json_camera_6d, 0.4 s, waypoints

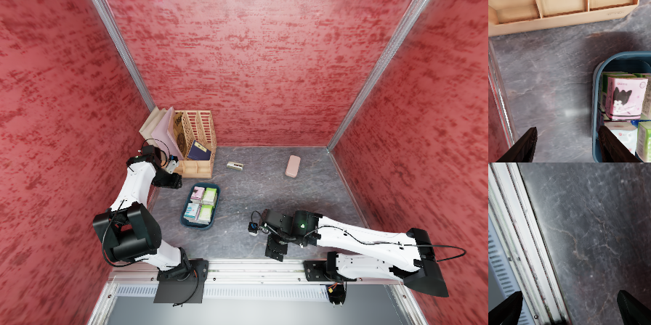R 105 312 605, -23 57 79, 25 -74 62, 89. L -339 107 731, 3 43 90, 99 11 -8, 59. Camera 797, 1 -63 -77
{"right": {"position": [0.105, 0.312, 0.605], "rotation": [-0.938, -0.344, -0.030, 0.253, -0.744, 0.619], "gripper": 0.089}, "left": {"position": [-0.339, 0.107, 0.731], "rotation": [0.129, -0.898, 0.421, 0.991, 0.105, -0.080], "gripper": 0.059}}

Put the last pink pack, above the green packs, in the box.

{"done": true}
